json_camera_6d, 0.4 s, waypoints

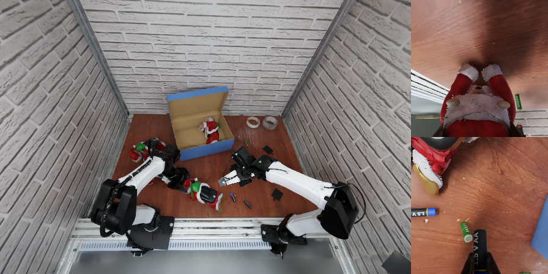R 138 198 823, -28 37 88, -39 -89 25, 13. L -90 241 813, 51 65 57, 31 -75 58, 48. Camera 886, 4 -61 -79
{"right": {"position": [0.138, 0.198, 0.823], "rotation": [-0.878, 0.273, -0.393, -0.389, -0.886, 0.251], "gripper": 0.013}, "left": {"position": [-0.090, 0.241, 0.813], "rotation": [-0.803, 0.124, 0.583, 0.307, -0.752, 0.583], "gripper": 0.048}}

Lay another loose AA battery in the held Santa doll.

{"right": {"position": [0.081, 0.218, 0.792], "rotation": [-0.785, -0.162, -0.598, -0.062, -0.940, 0.336], "gripper": 0.009}, "left": {"position": [-0.090, 0.241, 0.813], "rotation": [-0.803, 0.124, 0.583, 0.308, -0.751, 0.584], "gripper": 0.043}}
